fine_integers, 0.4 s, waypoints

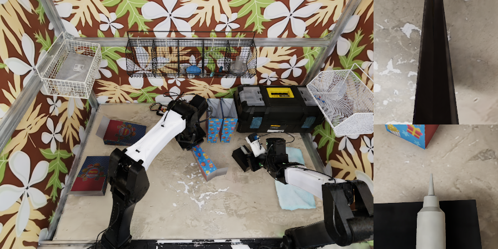R 362 -218 66, 65 30 -70, 43 -90 1, 17. L 340 30 175, 7 -20 -98, 47 -86 21, 26. Camera -107 68 878, 62 -1 -78, -1 -100 0
36164,-21779,6550,-26910,-6090,-11346,1698,33999,3020,17468,28418,7216,308,2638

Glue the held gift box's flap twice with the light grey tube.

36106,-21548,6021,-26919,-5930,-10965,1318,32984,2759,20238,29031,3271,1906,2282
